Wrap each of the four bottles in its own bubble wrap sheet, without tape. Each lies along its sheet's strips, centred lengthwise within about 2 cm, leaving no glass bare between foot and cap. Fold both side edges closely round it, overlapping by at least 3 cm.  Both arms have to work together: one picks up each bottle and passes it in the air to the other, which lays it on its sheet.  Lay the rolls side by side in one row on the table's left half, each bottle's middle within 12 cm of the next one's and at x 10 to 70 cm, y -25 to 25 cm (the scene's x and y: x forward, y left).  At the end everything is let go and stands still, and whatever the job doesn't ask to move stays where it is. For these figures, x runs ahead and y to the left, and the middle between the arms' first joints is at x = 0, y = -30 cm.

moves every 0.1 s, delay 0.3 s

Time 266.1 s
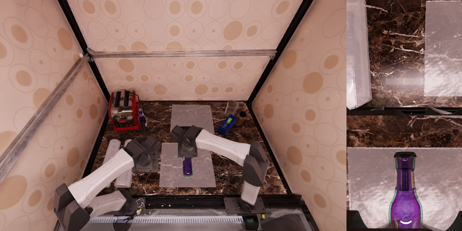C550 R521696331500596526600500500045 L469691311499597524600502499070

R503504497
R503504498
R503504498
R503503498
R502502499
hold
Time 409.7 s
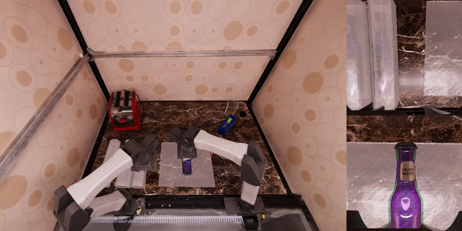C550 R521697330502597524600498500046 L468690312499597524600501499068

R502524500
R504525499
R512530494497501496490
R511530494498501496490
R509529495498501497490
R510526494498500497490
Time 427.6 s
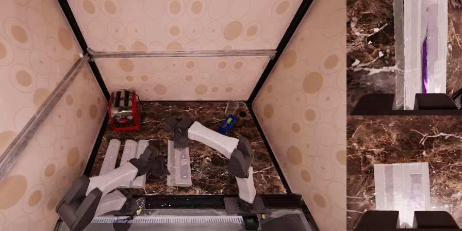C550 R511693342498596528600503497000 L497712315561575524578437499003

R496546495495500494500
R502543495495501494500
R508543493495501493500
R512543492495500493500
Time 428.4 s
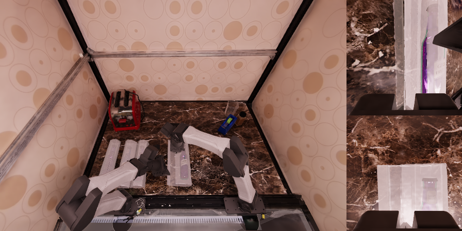C550 R507705343496596528600504498000 L497712315562575524577437499003

R511519496496500495500
R510516497497500496500
R510516497497500496500
R503511497497500496500
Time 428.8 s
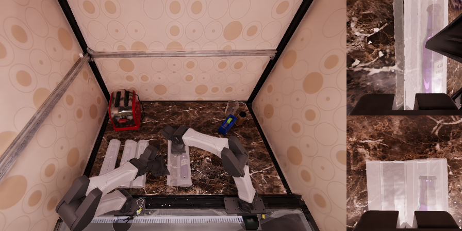C550 R509709341498596527600502498000 L497712315562575524577437499003

R497506497497500496500
R494491498497500496500
R490480502
R494473502
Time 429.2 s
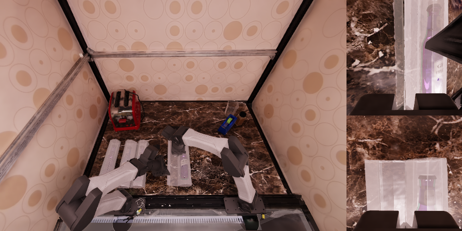C550 R509709341499597526600501498000 L497712315562575524577437499003

R497472501
R508475500
R514476501
R512484501
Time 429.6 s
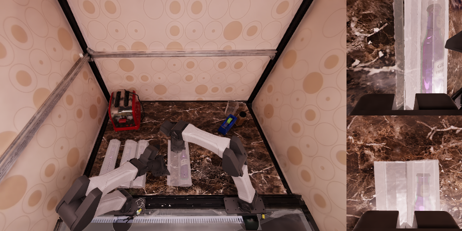C550 R509699341501597525600499498000 L497712315562575524577437499003

R505486504
R501489505502499502500
R502493503
R502495503
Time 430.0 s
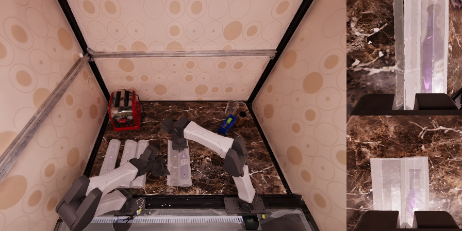C550 R512693340504597523600497497000 L497712315562575524577437499003

R502495503
R502495503
R501496502
R501497501
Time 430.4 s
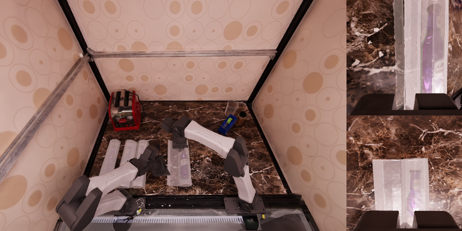C550 R511692340503597524600498498000 L497712315562575524577437499003

R500499501
hold
hold
hold
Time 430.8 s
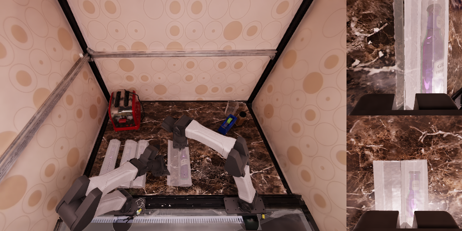C550 R512691341502597524600498498000 L497712315562575524577437499003

R515497500
R529494500
R542492499499500501500
R531497499
R530502499497498502500
R531506499496498503500
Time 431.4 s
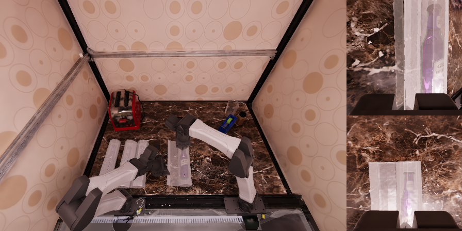C550 R517688342501597526600499497000 L497712315562575524577437499003

R540506499495498504500
R528504498496497504500
R526504498496496506500 L500498500500500505497
R528506499496496508500 L501495500500500510497
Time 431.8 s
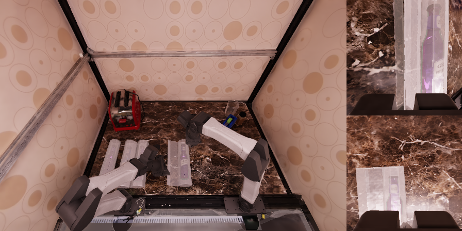C550 R529685344498596528600503495000 L497712315561575524577437499003

R535506499495496509500 L503490504502499513497
R539506499495496510500 L506487508504499516497
R537509496495495511500 L508484512506499517497
R526512492495494509500 L510484515507498513497
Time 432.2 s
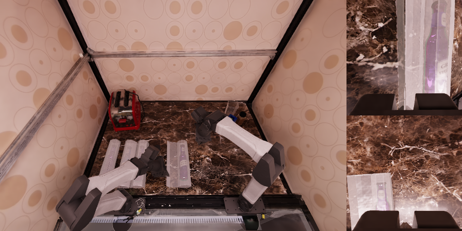C550 R540683347491595529599511494000 L496713313556580521582443501003

R525514489495493510500 L513482515507498513497
R528515489495493512500 L516480514507498516497
R522514489495494510500 L517481515508498511497
R522513491496494511500 L521483515508498511497
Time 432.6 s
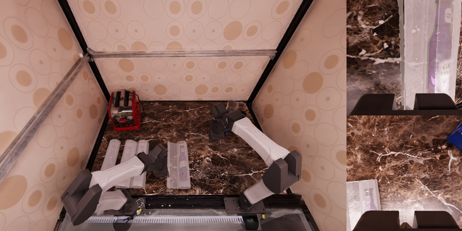C550 R554682350483594530598520493000 L496711311539590518592460500003

R523513491496494512500 L521484513507498513497
R520513490496494511500 L521485514507498510497
R507511491497494508500 L526485514507498509497
R495510491497494506500 L527486513507498511497
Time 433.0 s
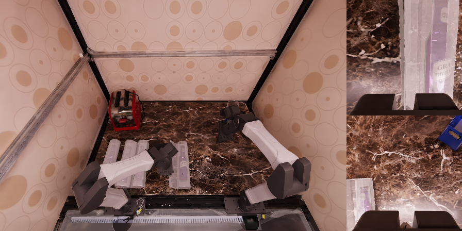C550 R565683349474592529595529494000 L499708312522596518598478498003

R492509492497495504500 L526488513507498507497
R493510493497496503500 L525490513508498505497
R494510493496497503500 L522491513507498505497
R495510493496498503500 L524491513507498504497
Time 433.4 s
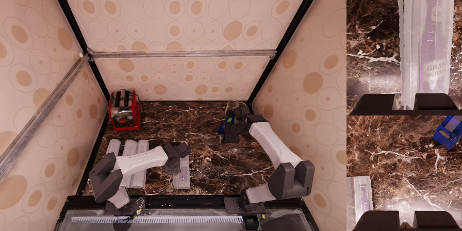C550 R570684349468590528594535496000 L505706312507598518600494497003

R496509494496499502500 L520492513507498501497
R497506497 L517492512507498499497
R498504499 L517492512507498498497
R499503500 L518492512507498498497
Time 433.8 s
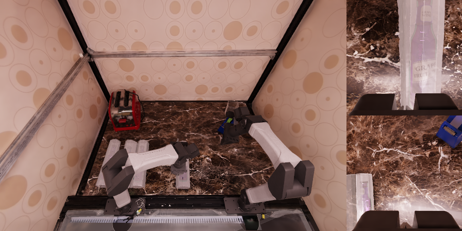C550 R569685347465590526593537497000 L509705312498598519600502497002

R500503500 L519492512507498498497
R500503500 L519492511507498498497
R500503500 L518492511507498497497
R500503500 L516492511506498497497
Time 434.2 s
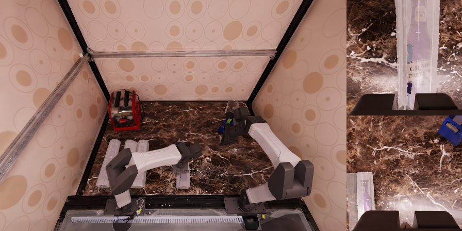C550 R569685347464590526593538497000 L511705312497598519600504497002

R500502500 L513492511506498497497
L513493511506498497497
L512493510506499497497
L512493510506499497497
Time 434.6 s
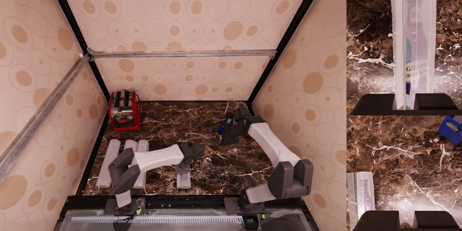C550 R569686347464590525593537497000 L513705312496598520600504497002

L510494509505499497497
L506496507503499498497
L504498505
L502499502
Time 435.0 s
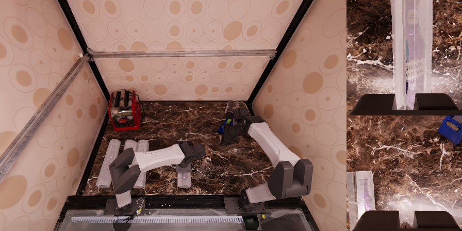C550 R569686347465590525593537497000 L515704314498597522600503497002

hold
hold
hold
R488510500501500505500
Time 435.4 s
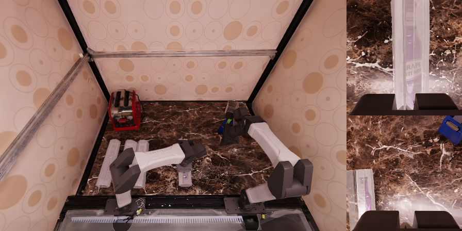C550 R569686347465590524593537497000 L516703315498597525600502498002

R477520501501500509500
R472523496498500512500
R468522494497500514500
R466522495497501516500
R467522493496500515500
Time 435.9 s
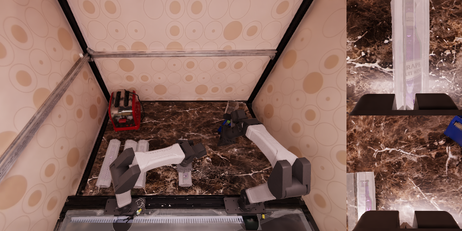C550 R565691348461588527591541498000 L516703315498597525600502498002

R467522492495500516500 L498500500
R466523494496501516500 L495500500
R468521493495501515500 L494500499
R467521490494501514500 L494500498
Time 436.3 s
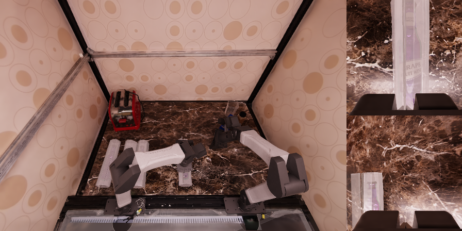C550 R556700349449581528585553499000 L516703315498597525600502498002

R465521492495500514500 L494500498
R475513492494500510500 L494500498
R479509491493501506500 L494500498
R479505496496501503500 L494500498
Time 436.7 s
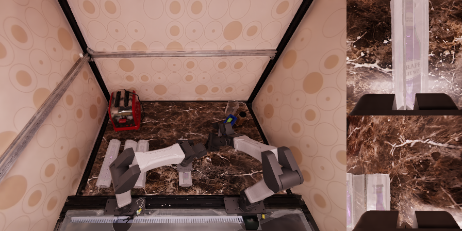C550 R545708349437572529576565501000 L516703315499597525600502498002

R476504499498501502500 L494500498
R479506499497502501500 L495500498
R484503502499503500500 L496499498
R489500504499503499500 L498500498
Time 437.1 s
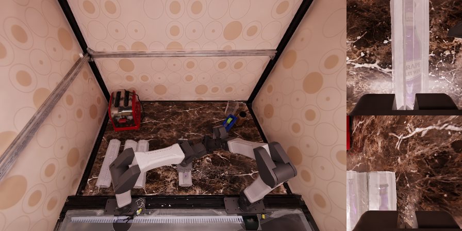C550 R537712347432569526571570499000 L516704315499597525600502498002

R491497505500503499500 L499500498
R492495507 L500500498
R491492508 L500500498
R491490510502502500500 L500500498
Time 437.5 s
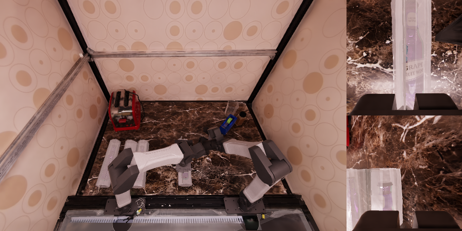C550 R531714345432569524571571498000 L515703315499597525600502498002

R491487511503502500500
R491486512503502500500
R491486511502502500500
R491485511503502500500
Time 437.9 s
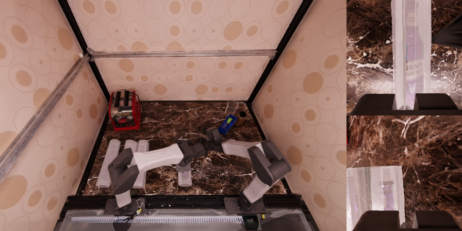C550 R529714345432570523571570496000 L515703315499597525600502498002

R491484511503502500500
R491483511503502500500
R493484511503501501500 L502500499
R494485511504501501500 L505500499
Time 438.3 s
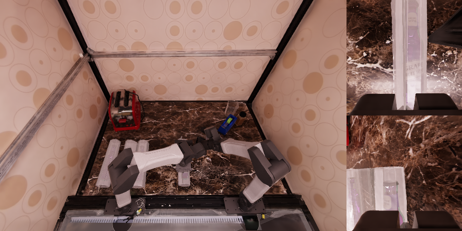C550 R527712345433571523572570496000 L515703315499597525600502498002

R495486510504501502500 L507500499
R495486510504501502500 L509500500
R495486510504501501500 L510500500
R495486510504501501500 L510500501
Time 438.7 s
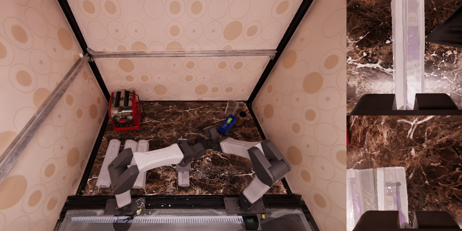C550 R526711345434571523572569495000 L515703315499597525600502498002

R496488509504501501500 L510501501
R497491506503501501500 L510501501
R499493503 L510501501
R499494503 L510501501
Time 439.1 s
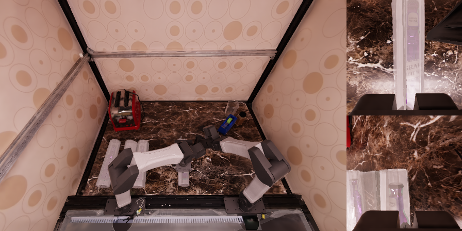C550 R526710346434571524572569496000 L514703315498597525600502498002

R499494502 L509501501
R499496501 L507501500
R499497500 L505500500
R499497500 L503499500
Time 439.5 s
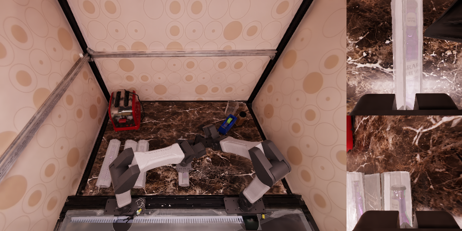C550 R526709347434571526572569496000 L515703315498597525600503498002

R499497500 L503499500
R499498500 L502499500
R500502498
R500503497
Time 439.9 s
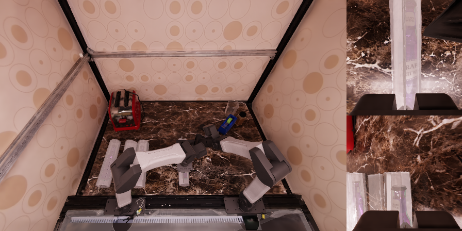C550 R525708348434570527572569496000 L516704315498597525600503498002

R500503497
R500503497
R500503497
R510501497
R520499497
R531494497499499498500
R539491499501499496500
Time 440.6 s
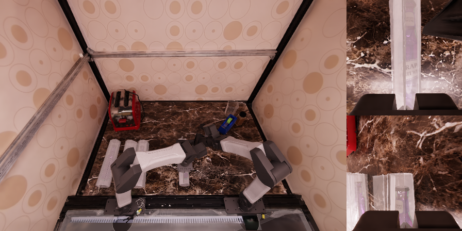C550 R525707348434570527572570497000 L516704315498597525600503498002

R542487500502498492500
R542483501504497490500
R534482507507497491500
R535480510509497490500 L503499500500500500514
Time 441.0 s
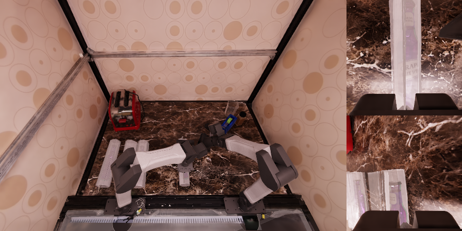C550 R534705346436573523573567492000 L517703315498597525600502498002

R539481509507498487500 L505499500500500500512
R538485509507498487500 L506499500500500500511
R540484512508498486500 L505501500500499502512
R544484509507498484500 L504503500499499503516
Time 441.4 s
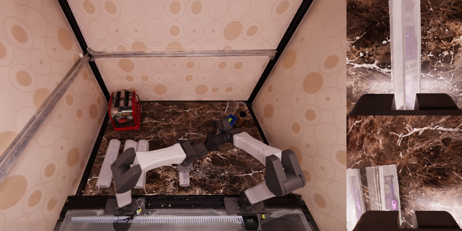C550 R544698344441578521579561492000 L517703315499597525600501498011

R541487509506499485500 L502504500499498503505
R543485510507498484500 L504505500499498505500
R546485508506498483500 L508506500499498507500
R543487508506498484500 L509507501500498507500
